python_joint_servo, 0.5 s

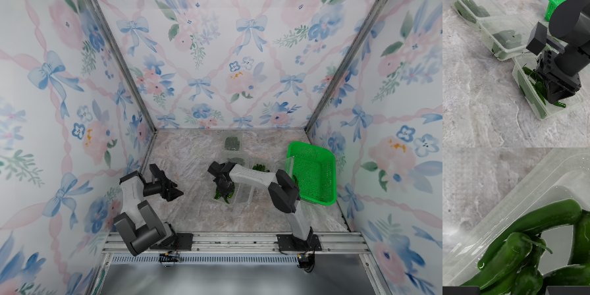R joints 55 124 96 -54 -1 30, 214 46 18, 8 13 -99, 44 -90 -9, 13. L joints 35 76 49 -75 65 78, 204 281 128, 45 -79 -41, -70 -60 39, 74. Camera -126 59 886, 62 1 -78, 1 -100 -1
right.servo_j([0.965, 2.156, 1.677, -0.937, -0.010, 0.519])
right.gripper.move(0.013)
left.servo_j([0.613, 1.319, 0.858, -1.315, 1.136, 1.357])
left.gripper.move(0.074)

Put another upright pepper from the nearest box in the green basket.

right.servo_j([0.954, 2.106, 1.889, -1.193, -0.017, 0.509])
right.gripper.move(0.011)
